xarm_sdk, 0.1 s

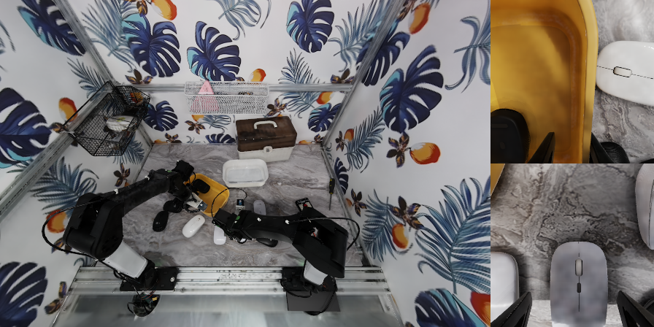R 192 -38 34, 35 2 -94, 0 -100 -3, 83. L 299 187 62, 8 -14 -99, -84 52 -15, 33. Camera -56 -62 796, 63 0 -78, 0 -100 0
right.set_servo_cartesian([191.6, -37.7, 33.6, -178.4, -20.4, -0.8])
right.set_gripper_position(759)
left.set_servo_cartesian([299.2, 187.3, 62.4, -171.6, -4.2, -122.1])
left.set_gripper_position(304)

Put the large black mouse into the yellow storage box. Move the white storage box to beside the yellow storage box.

right.set_servo_cartesian([180.1, -59.0, 65.5, -181.8, -17.5, 9.3])
right.set_gripper_position(770)
left.set_servo_cartesian([293.1, 183.6, 99.6, -173.8, -5.3, -118.0])
left.set_gripper_position(314)
